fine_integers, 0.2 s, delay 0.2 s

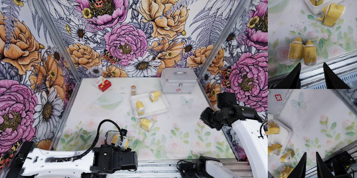R 220 -335 192, 35 0 -94, -66 -71 -25, 25. L 93 115 118, 49 -16 -85, -29 -96 1, 57. Camera -62 58 798, 65 -1 -76, -1 -100 0
22007,-33537,19222,-27360,11360,-4862,2469,9345,11475,11838,29086,-4197,8131,5723

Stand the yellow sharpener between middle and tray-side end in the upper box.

22020,-33553,19214,-27364,11362,-4878,2498,10029,12146,11986,29055,-4034,8943,5744
